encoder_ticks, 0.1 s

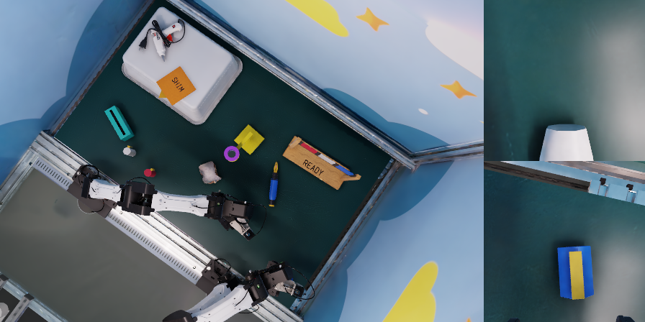R joints -29 52 27 -43 21 42, 132 -448 66, 12 -47 -88, -97 -24 0, 58. L joints -62 139 111 -38 19 35, 206 -211 16, -12 -47 -87, -98 21 2, 27. Camera 313 -144 1471, 6 4 -100, 58 -81 0
1721,2642,2355,1554,2288,2525,58,1339,3630,3308,1611,2269,2450,27

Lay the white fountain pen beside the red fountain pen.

1720,2636,2355,1553,2292,2526,58,1339,3631,3308,1618,2268,2450,48
